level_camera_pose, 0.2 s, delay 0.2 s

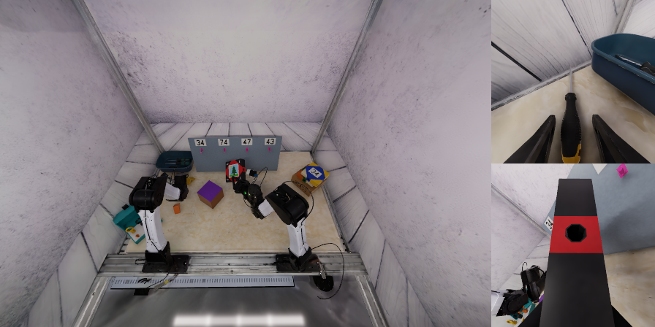R -60 748 539, -59 4 81, 58 71 40, 30. L -499 863 575, -77 39 51, 55 0 83, 50. Camera 893, 0 75 66, 100 0 0
R485687385441504581558571540030 L375716394423539551555500583050

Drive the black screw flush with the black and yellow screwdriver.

R485687385441504581558571540000 L375719393423540550555501583050
